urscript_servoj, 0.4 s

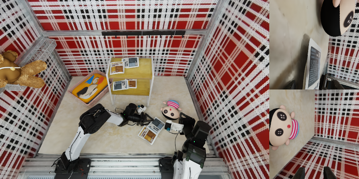R joints -27 19 29 -35 -26 -102, 219 -333 217, 92 2 -38, 38 1 92, 25. L joints -48 135 71 38 43 -71, 277 -175 29, -8 -94 -33, -3 -32 95, 46. Camera -117 -64 881, 63 0 -77, 0 -100 -1
servoj([-0.4657, 0.3283, 0.5038, -0.6165, -0.4612, -1.7829]) # right
rq_move(183) # right
servoj([-0.8439, 2.3544, 1.2331, 0.6559, 0.7486, -1.2308]) # left
rq_move(123) # left

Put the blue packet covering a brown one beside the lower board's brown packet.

rq_move(180) # right
servoj([-0.8759, 2.4038, 1.2647, 0.7110, 0.7261, -1.2889]) # left
rq_move(255) # left
